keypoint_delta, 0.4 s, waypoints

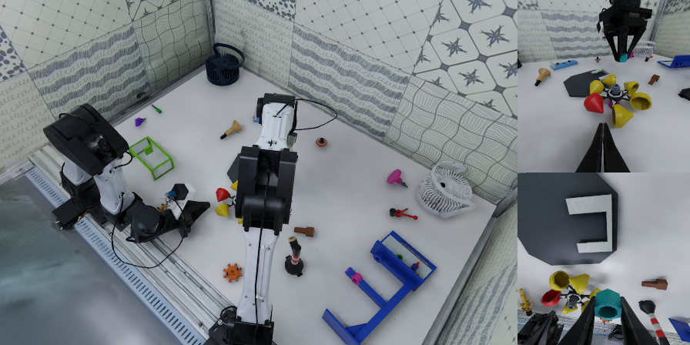R 40 757 566, -1 100 -6, 90 -1 -44, 28. L -143 802 512, 82 20 53, 54 1 -84, 0. Camera 856, 0 79 62, 100 0 0

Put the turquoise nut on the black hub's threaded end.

R474484490528500495481502536 L498499501500499500499500500
